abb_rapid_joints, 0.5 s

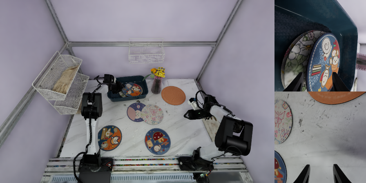R joints -20 87 50 -42 -30 -26, 294 -319 76, 31 40 -86, 22 -91 -35, 39. L joints -4 135 103 -19 32 -36, 576 176 70, 50 -57 -65, 14 -69 71, 46. Camera -131 58 877, 64 -1 -77, -2 -100 0
T_ROB_R: MoveAbsJ [-20.2,87.2,50.1,-42.0,-29.6,-26.5], vmax, fine, tool0;
T_ROB_R: g_MoveTo 39.3;
T_ROB_L: MoveAbsJ [-4.0,135.1,103.0,-19.2,32.1,-36.1], vmax, fine, tool0;
T_ROB_L: g_MoveTo 45.9;

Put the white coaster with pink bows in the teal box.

T_ROB_R: g_MoveTo 38.7;
T_ROB_L: MoveAbsJ [-3.8,130.8,109.5,-36.9,27.7,-31.4], vmax, fine, tool0;
T_ROB_L: g_MoveTo 39.7;
